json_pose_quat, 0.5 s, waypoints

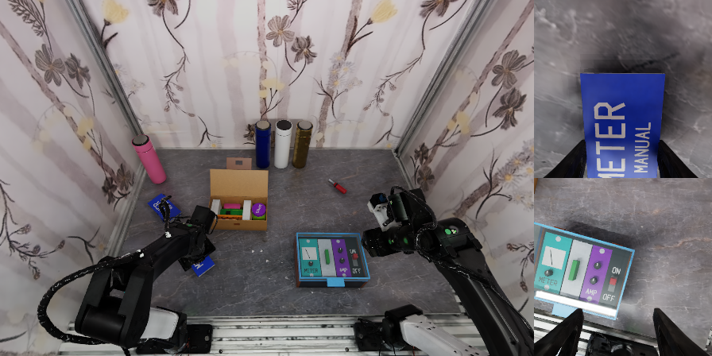R 203 -252 210, 39 10 -91, 25 -97 0, 68. L 238 281 26, 19 16 -97, 65 -76 0, 64. Camera -116 62 882, 62 -2 -78, -1 -100 1
{"right": {"position": [0.203, -0.252, 0.210], "rotation": [0.028, -0.971, -0.123, -0.205], "gripper": 0.068}, "left": {"position": [0.238, 0.281, 0.026], "rotation": [0.045, -0.932, -0.341, -0.120], "gripper": 0.064}}

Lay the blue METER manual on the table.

{"right": {"rotation": [0.028, -0.970, -0.123, -0.206]}, "left": {"position": [0.237, 0.279, 0.020], "rotation": [0.048, -0.934, -0.336, -0.109], "gripper": 0.057}}
